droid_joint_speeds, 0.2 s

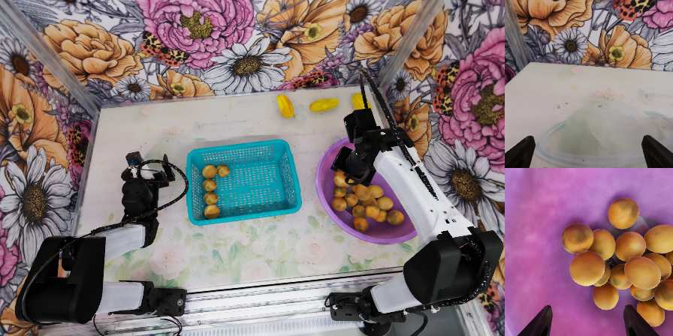R joints 10 100 86 -67 6 40, 351 -259 138, 17 -8 -98, -50 -87 -1, 63. L joints 0 90 20 56 -13 -4, 392 340 116, 95 22 -23, 23 -97 1, 93. Camera 45 4 822, 42 2 -91, 2 -100 -1

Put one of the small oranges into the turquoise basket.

[0.00, 0.00, -0.04, 0.04, 0.00, 0.00, 0.33, 0.00, 0.00, 0.00, 0.00, 0.00, 0.00, 0.00]
